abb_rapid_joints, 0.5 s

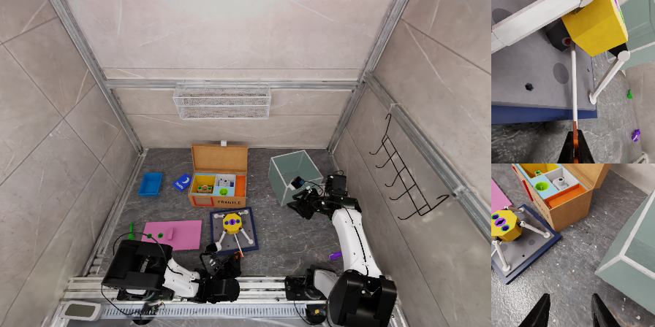R joints -11 64 50 -48 -43 -52, 269 -243 201, 47 60 -65, 79 -62 0, 39. L joints -94 104 29 28 -54 -101, 111 -25 42, 78 -44 -45, 9 -62 78, 2. Camera -131 -48 905, 65 -1 -76, 0 -100 1
T_ROB_R: MoveAbsJ [-10.8,64.3,50.4,-48.0,-42.8,-52.0], vmax, fine, tool0;
T_ROB_R: g_MoveTo 39.3;
T_ROB_L: MoveAbsJ [-93.6,103.8,28.9,27.6,-54.3,-101.1], vmax, fine, tool0;
T_ROB_L: g_MoveTo 2.3;

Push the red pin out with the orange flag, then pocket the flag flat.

T_ROB_R: g_MoveTo 40.0;
T_ROB_L: MoveAbsJ [-89.9,96.2,23.0,29.7,-45.2,-95.2], vmax, fine, tool0;
T_ROB_L: g_MoveTo 0.0;
